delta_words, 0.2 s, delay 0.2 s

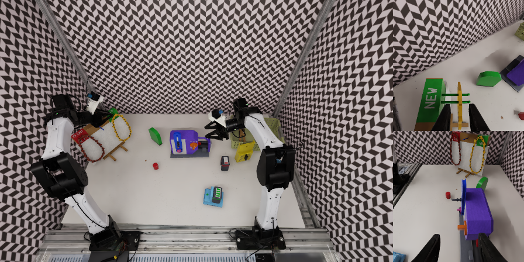R 50 640 515, -92 40 -1, -1 0 100, 48. L -429 611 601, 51 51 69, 81 -2 -59, 21. Camera 878, 0 78 63, 100 0 0

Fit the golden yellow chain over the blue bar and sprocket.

R right 0 L right 12 down 14 away 15 tipaway 1 tipleft 1 close 1
